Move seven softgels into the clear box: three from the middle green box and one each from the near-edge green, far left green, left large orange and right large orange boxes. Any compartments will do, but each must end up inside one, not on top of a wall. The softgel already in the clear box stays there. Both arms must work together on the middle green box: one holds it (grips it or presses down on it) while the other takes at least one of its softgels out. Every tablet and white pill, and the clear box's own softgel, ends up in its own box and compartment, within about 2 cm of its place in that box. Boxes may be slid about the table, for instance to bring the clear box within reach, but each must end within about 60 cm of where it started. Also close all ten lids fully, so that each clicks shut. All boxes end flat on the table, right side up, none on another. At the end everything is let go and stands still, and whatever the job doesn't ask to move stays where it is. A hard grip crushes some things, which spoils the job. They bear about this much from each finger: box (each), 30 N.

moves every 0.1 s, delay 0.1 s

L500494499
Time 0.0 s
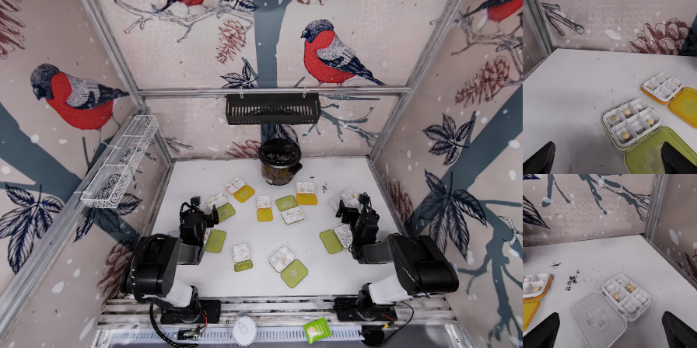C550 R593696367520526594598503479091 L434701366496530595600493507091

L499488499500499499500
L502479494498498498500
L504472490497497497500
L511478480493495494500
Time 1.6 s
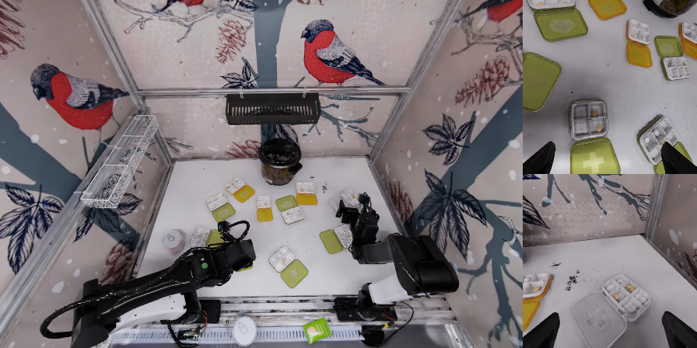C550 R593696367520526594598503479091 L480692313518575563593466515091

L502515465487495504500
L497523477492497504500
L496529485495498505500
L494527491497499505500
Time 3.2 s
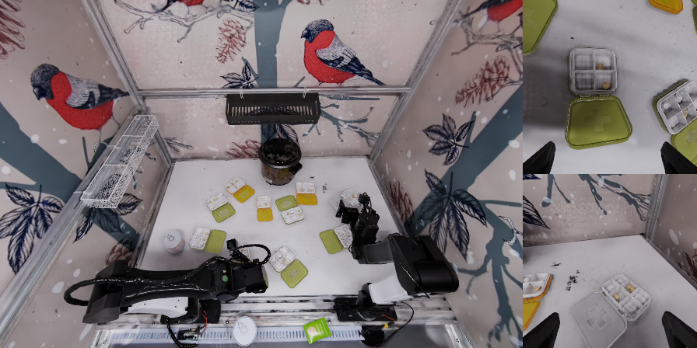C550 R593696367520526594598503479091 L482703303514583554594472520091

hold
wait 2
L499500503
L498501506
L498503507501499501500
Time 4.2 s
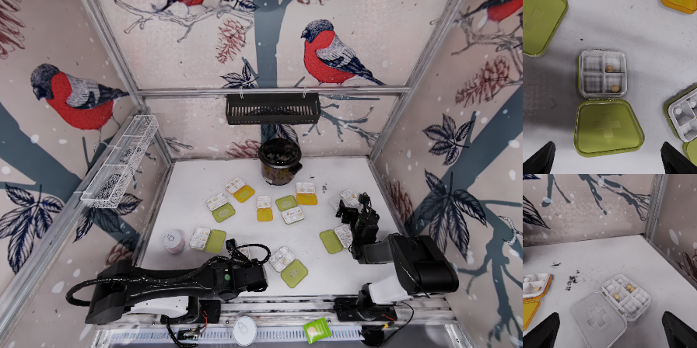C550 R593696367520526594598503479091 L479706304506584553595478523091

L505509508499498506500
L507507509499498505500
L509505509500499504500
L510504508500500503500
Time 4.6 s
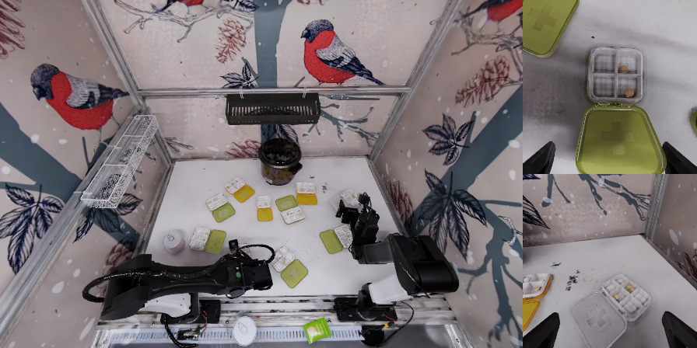C550 R593696367520526594598503479091 L478711305496586551596490526091

L510504506500500502500
L509501506
L509499505500500500500
L509497505
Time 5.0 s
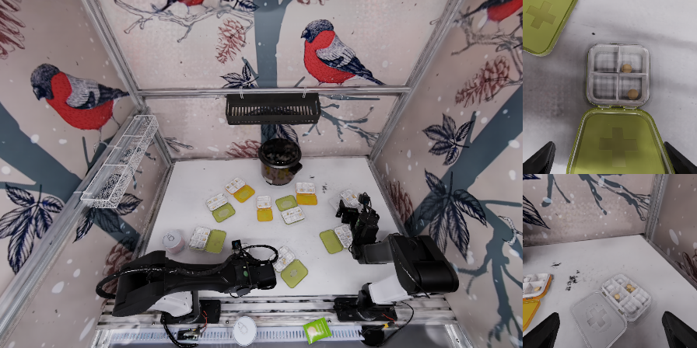C550 R593696367520526594598503479091 L479713305492586550596494526091

L509496505
L507496505
L507496505
L507496504
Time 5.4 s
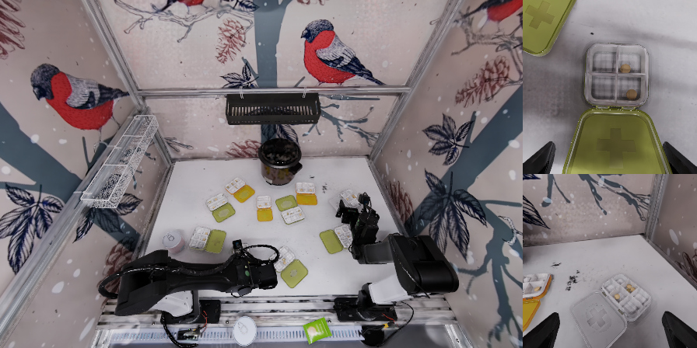C550 R593696367520526594598503479091 L479713306491586550596494526091

L507496503
L505498502501501499477
L502499501500501499477
L500500501500501500487
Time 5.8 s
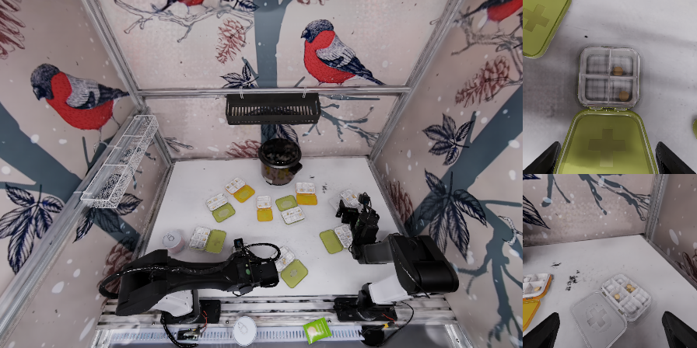C550 R593696367520526594598503479091 L481712306493586551596493526071

hold
hold
hold
L500500498497501499507
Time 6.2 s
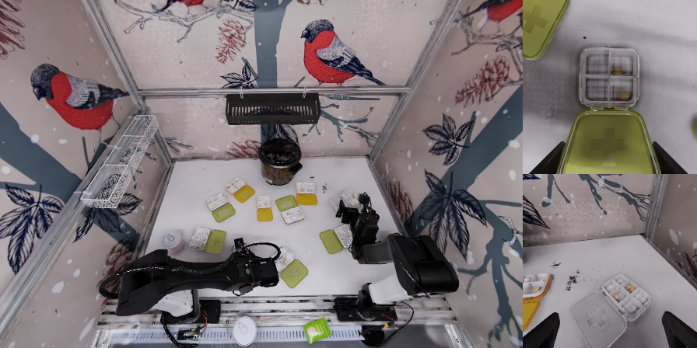C550 R593696367520526594598503479091 L481712307493586551597493525071

L501500496494502499500
L502497495488504498500
L503495492482505496500
L504492492476505494500
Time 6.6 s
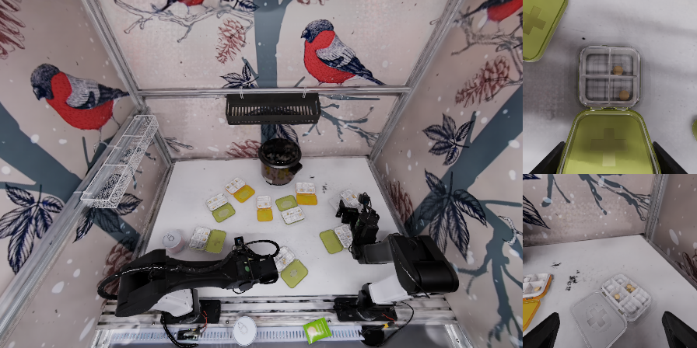C550 R593696367520526594598503479091 L481712308494589546597493525071

L504490491472506493500
L504490493469506492500
L504491493468507491500
L503493493467507491500
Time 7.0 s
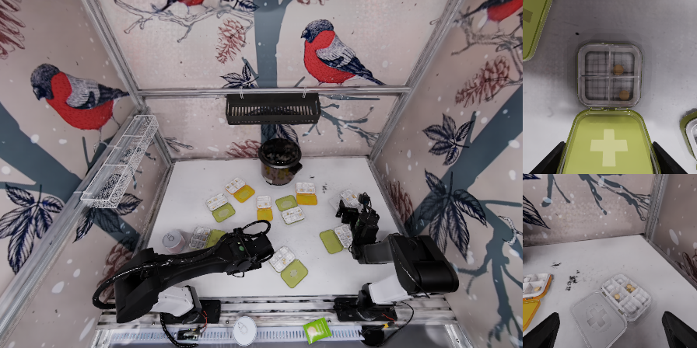C550 R593696367520526594598503479091 L481707311502597524596491527071

L503497493467507491500
L501499493468506492500
L501499493469504492500
L500499492473503494500
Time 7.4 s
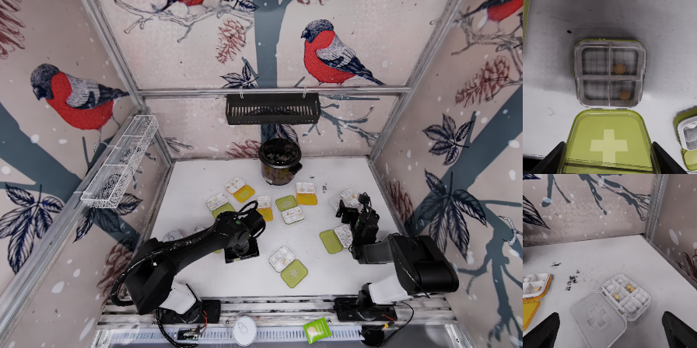C550 R593696367520526594598503479091 L480707315508600497596493529071

L500498492477502495500
L499498490482501497500
L499498490486499498500
L500497489490499499500
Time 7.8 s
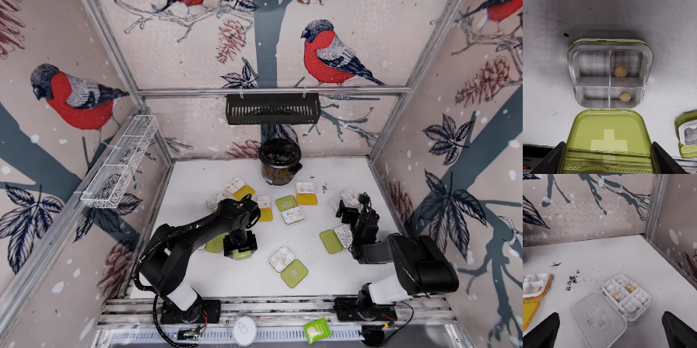C550 R593696367520526594598503479091 L479707318510598482596496529071

L501497489492499499500
L502497489493499499514
L502497490493499499514
L502498490494499499509
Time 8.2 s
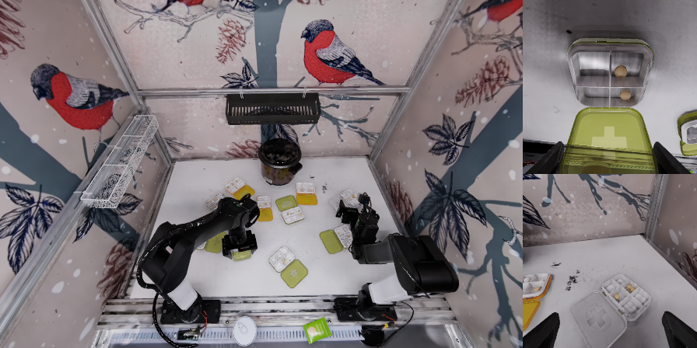C550 R593696367520526594598503479091 L478707317509598480596497529084

L502498491494499499500
L502499492495499499500
L501499494496499499500
L502498494499498500500
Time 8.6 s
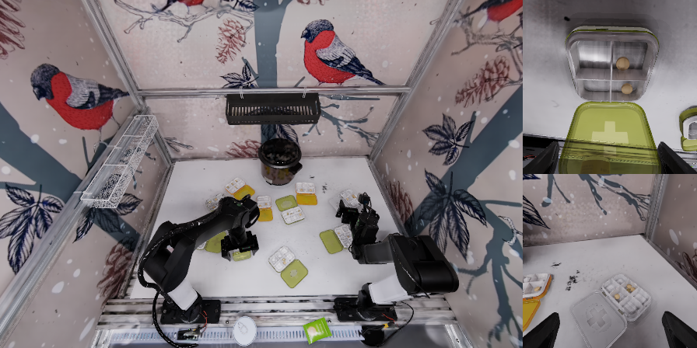C550 R593696367520526594598503479091 L479707315510596476595498530084

L502496492501497501500
L503493485503497501500
L504489477504497501500
L504489475504500501500
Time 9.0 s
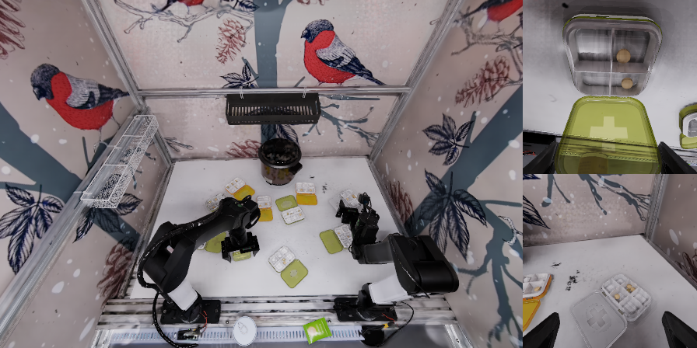C550 R593696367520526594598503479091 L480705312510597477595497531084

L502492479503501501500
L498497488
L496501492
L495501495
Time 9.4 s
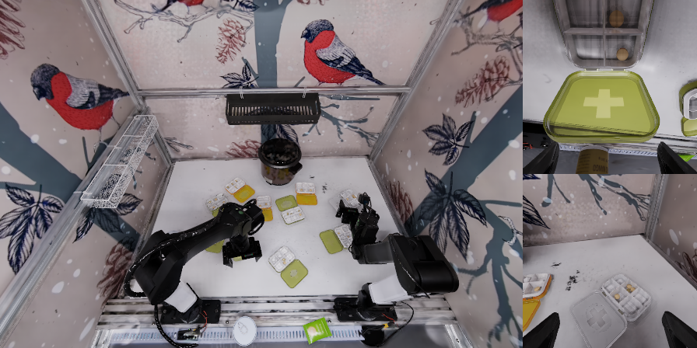C550 R593696367520526594598503479091 L482703308510597478596496529084

L496501496
L496501496
L496501496
L497500497
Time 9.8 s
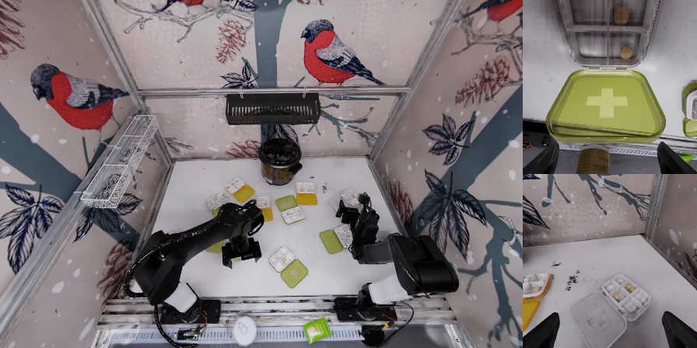C550 R593696367520526594598503479091 L481703307510597477595497530084

hold
hold
hold
hold
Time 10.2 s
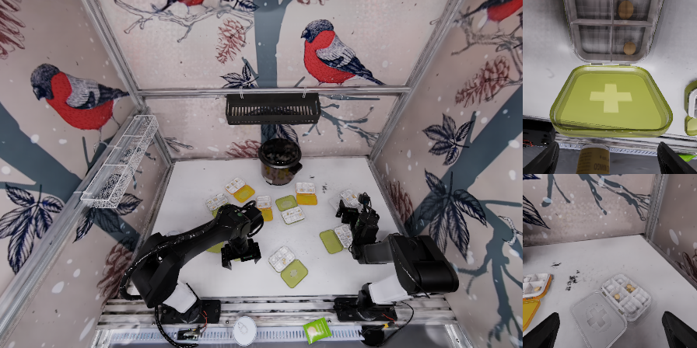C550 R593696367520526594598503479091 L481703306510597478595497531084

hold
hold
hold
L501500501501500500460
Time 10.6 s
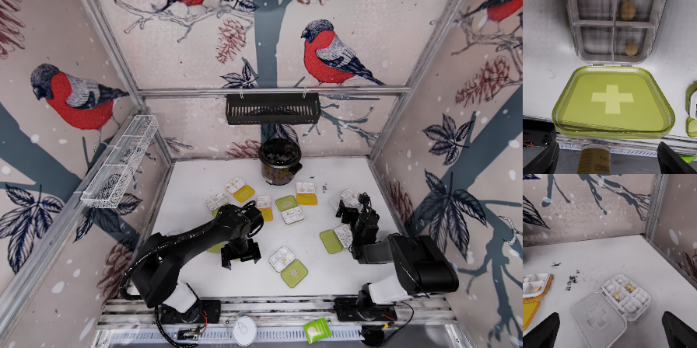C550 R593696367520526594598503479091 L481703307510597478595497530084

L501500501501500499460
L501500501501500499471
L501500501501500499491
L501500502500500499495
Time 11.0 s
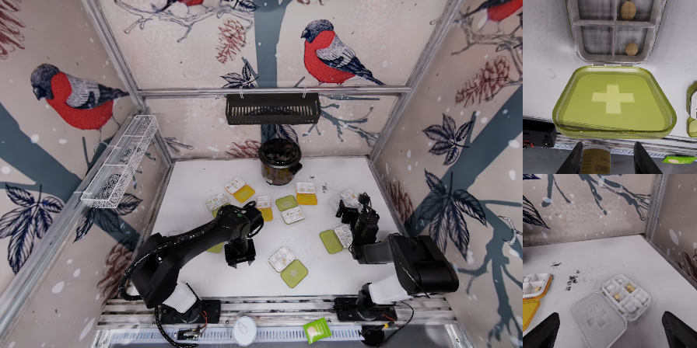C550 R593696367520526594598503479091 L481703306510597479595497530037

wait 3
L500501505500501500500
L498501509500503500500
L496501520501503499500
L494501531
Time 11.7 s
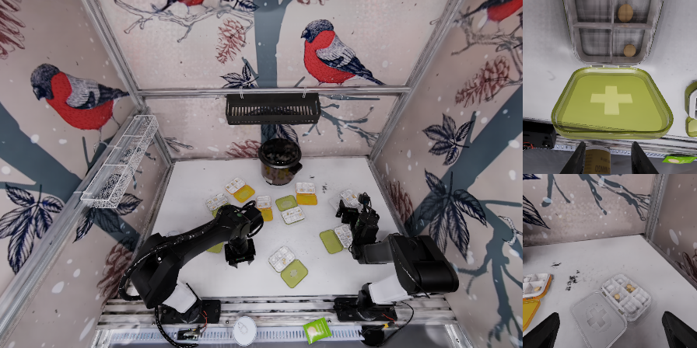C550 R593696367520526594598503479091 L480703308510597479596496529037

L493500539
L492500540501502501500
L491504535503502503500
L490507530505502504500
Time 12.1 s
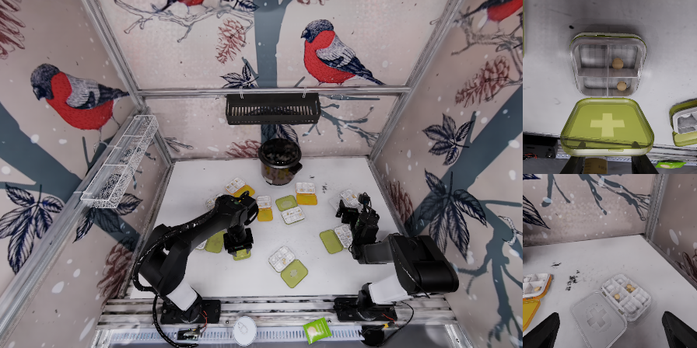C550 R593696367520526594598503479091 L478704320511598481595495531037

L491511525507501505500
L493513527509501504500
L495515526509501503500
L495517523508500503500
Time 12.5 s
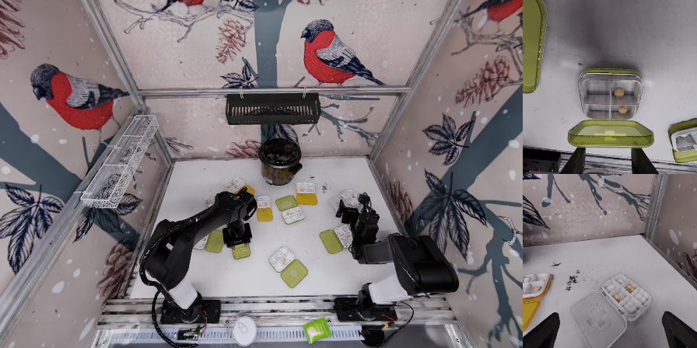C550 R593696367520526594598503479091 L476706326508599488595496530037

L495519518507500503500
L495520514506500503500
L495519513506500503500
L496518513506500503500
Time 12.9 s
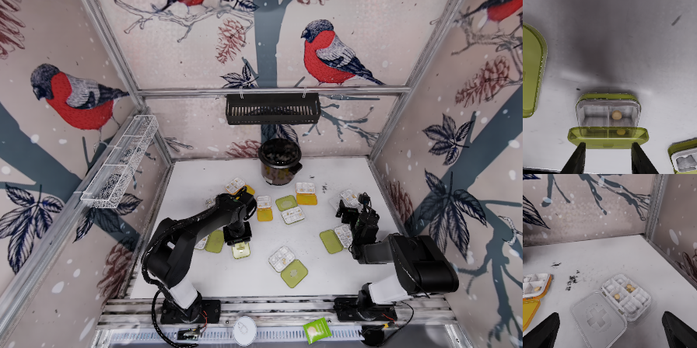C550 R593696367520526594598503479091 L476710329507600495595495530037

L496518513506500503500
L496519513507500503500
L497517512506500502500
L499514510504500501500
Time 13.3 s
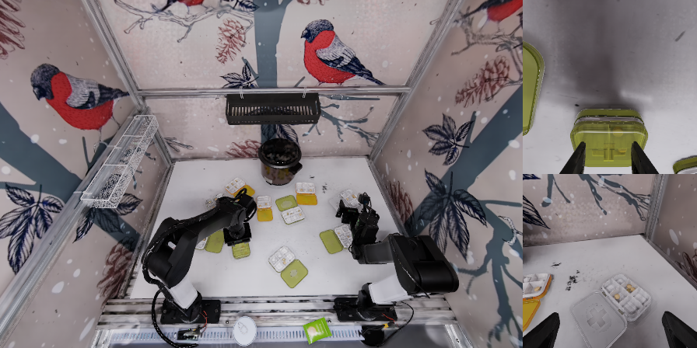C550 R593696367520526594598503479091 L475714331506600500595495529037

L500510508503500501500
L499508506
L499508505
L499508505
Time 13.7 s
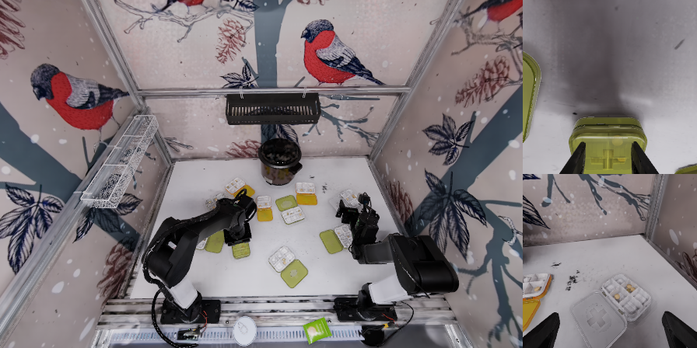C550 R593696367520526594598503479091 L475715332506600502595494529037

L499508505
L499508505
L498507503
L498507503
L498507503
L498507503
L498507503
L498507503
L498507503
L498507503
L498507503
L498507503
L499502504502500501500
L500498504504500500500
L502488505507501498500
L503478506510501496500
L502465508511500496500
L502454507509500497500
L504451509510500499540
